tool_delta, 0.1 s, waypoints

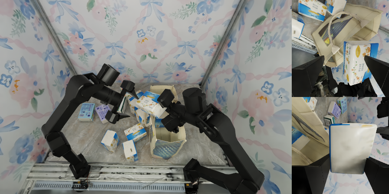R 78 461 335, -56 49 67, -55 -82 14, 52. L -57 478 335, 65 75 13, 43 -50 75, 86. Camera 867, 1 77 63, 100 -1 0

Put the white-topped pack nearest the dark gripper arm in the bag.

R490494488511492517460 L509488495501505508501
